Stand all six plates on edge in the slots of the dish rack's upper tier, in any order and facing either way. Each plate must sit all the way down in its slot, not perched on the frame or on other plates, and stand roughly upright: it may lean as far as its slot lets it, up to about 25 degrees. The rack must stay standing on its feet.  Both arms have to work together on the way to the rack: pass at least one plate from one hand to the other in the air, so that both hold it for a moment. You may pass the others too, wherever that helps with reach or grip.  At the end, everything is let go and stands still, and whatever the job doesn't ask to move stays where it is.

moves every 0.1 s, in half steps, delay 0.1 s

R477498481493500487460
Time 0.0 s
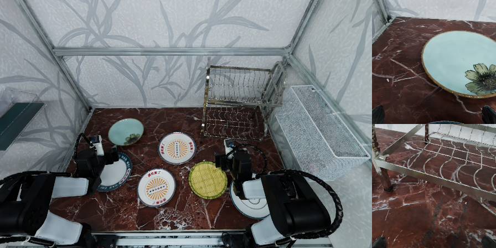C551 R549682359486542590598491520095 L401680362487539591599500515094

R453494463487498473460
R454490461488498472465
R461488457488502466485
R471498452482506461492
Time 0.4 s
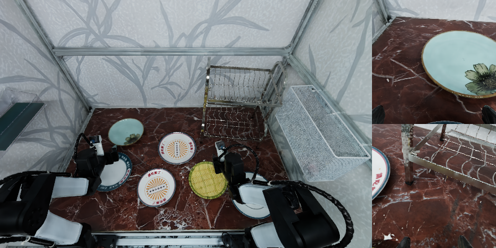C551 R540681353486548586595483525041 L401680362487539591599500515094

R478498462485508463500
R474486458487506462500
R477484452487508456500
R482486458489506462500
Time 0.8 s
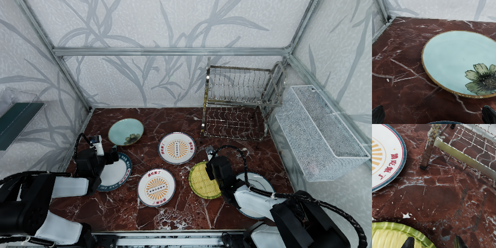C551 R531682345493558581589468531041 L401680362487539591599500515094

R482482452489506462500
R486486445489508459500
R489482454492508465500
R488480446494506463500
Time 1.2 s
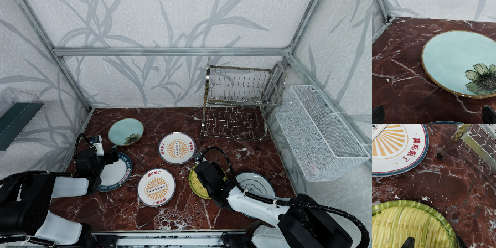C551 R523681336499563578580454538041 L401680362487539591599500515094

R493482441494508458500
R499486449495508462500
R499488443495506456500
R506490436495506451500
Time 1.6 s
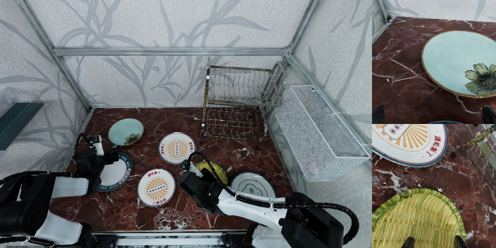C551 R518679328507566575572444542041 L401680362487539591599500515094

R506486448498504459500
R505484441498502456500
R512484442499502452500
R512482453502502458500
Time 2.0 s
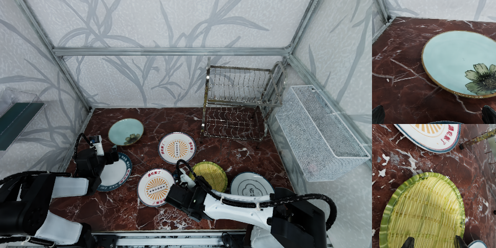C551 R513679318517567572559434547041 L401680362487539591599500515094

R515488456502502458500
R523488461504504459500
R516488466504502459500
R515486470505500463500
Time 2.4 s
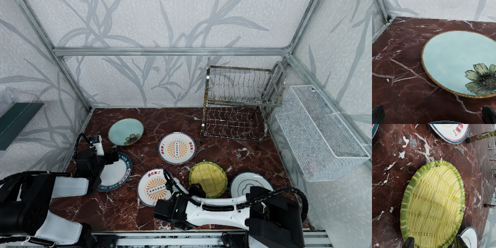C551 R511681311525566571548428550041 L401680362487539591599500515094

R521486481505500466500
R521488487507500467500
R521492490505500469500
R517492491505498469500
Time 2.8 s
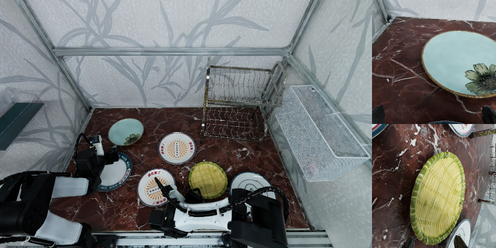C551 R511682308531564570541424550041 L401680362487539591599500515094

R515492493505498469500
R514492491505498469500
R515488493504498473500
R517484497505498477500
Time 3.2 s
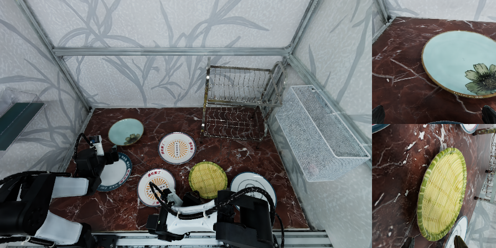C551 R510685306537561570534421551041 L401680362487539591599500515094

R518478501504498482500
R518480501505498483500
R516480501505498483500
R516480501505498483500
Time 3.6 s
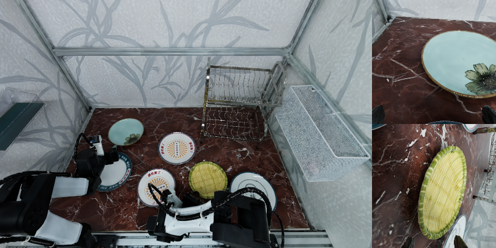C551 R511684305538560570533420550041 L401680362487539591599500515094

R516482501504496484500
R514484503504496487500
R511488503503498489500
R510492501501498493500
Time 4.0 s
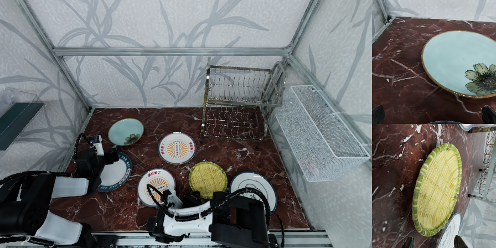C551 R512682306540557572528418549041 L401680362487539591599500515094

R504496501
hold
hold
hold
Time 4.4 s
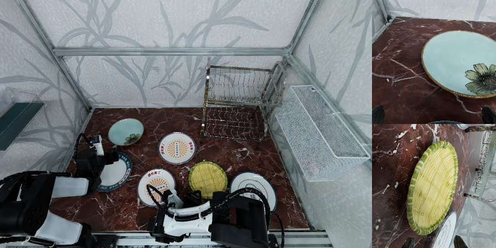C551 R512682306541556572527417549041 L401680362487539591599500515094

R501522499
R504542499497500500500
R506560497
R504570499496502501500
R503564506
R504558513497502506500
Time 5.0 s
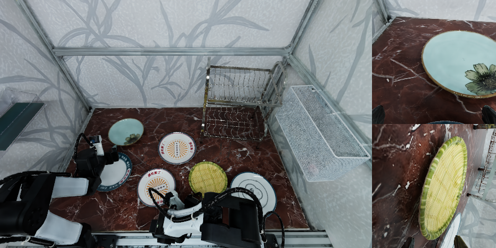C551 R514690306542555572524417550041 L401680362487539591599500515094

R509542522497500506500
R512530528
R509520528
R503512525
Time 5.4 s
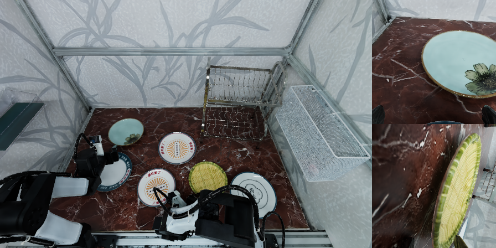C551 R517694308543555571524417550041 L401680362487539591599500515094

R500508523499500507500
R502508521497502509500
R502508516497502511500
R502506513497502511500
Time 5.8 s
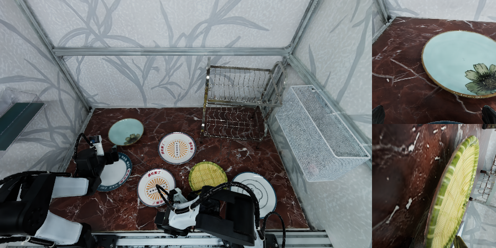C551 R518694312543554572522416550040 L401680362487539591599500515094

R502504513497502511500
R502502516497502511500
R500502511499502510500
R499502507499502510500
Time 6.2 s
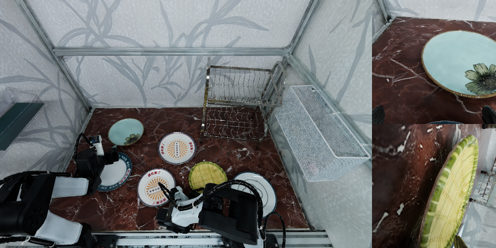C551 R519694313543555572523417550040 L401680362487539591599500515094

R496502504499502510500
R496502504499502510500
R496502504499502510500
R496502504499502510500
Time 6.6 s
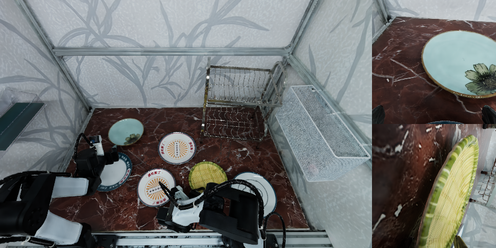C551 R519694313542555572523417551040 L401680362487539591599500515094

R497502503499502510500
R497502500497502506500
R499504499
R500504497
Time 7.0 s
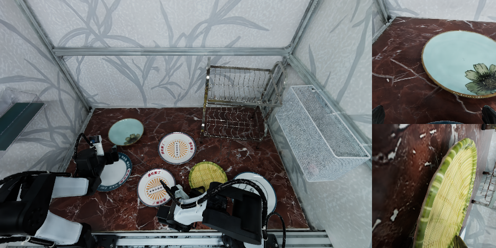C551 R518694314541557572526418550040 L401680362487539591599500515094

hold
hold
hold
R499502499500500500460
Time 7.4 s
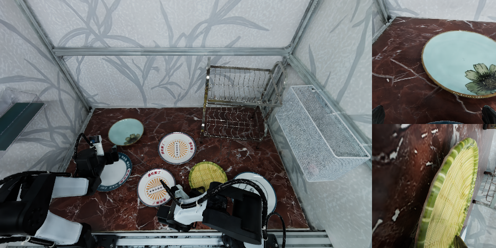C551 R518694314541557571526418551040 L401680362487539591599500515094

R499502499500500500460
R500500500500500500483
R499498501501500499495
R499498501501500499495
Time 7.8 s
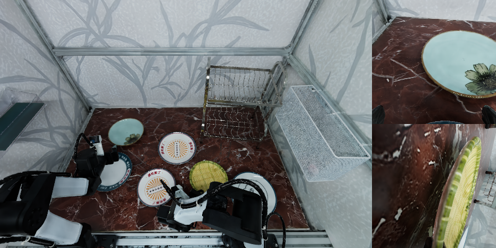C551 R518695314541558571527418551006 L401680362487540591599500515094

R499498501501500499495
R499496501
R499494501
R500490500
R503486500
R504442501
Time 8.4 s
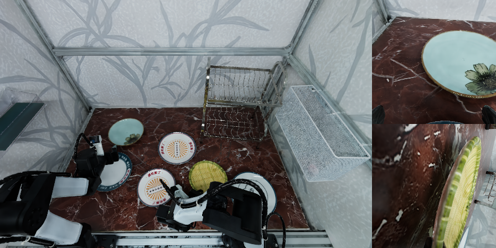C551 R518695314541558570527419552006 L401680362487540591599500515094

R504398501
R503368506506498511495
R507360510506498520495
R520370514506496525495
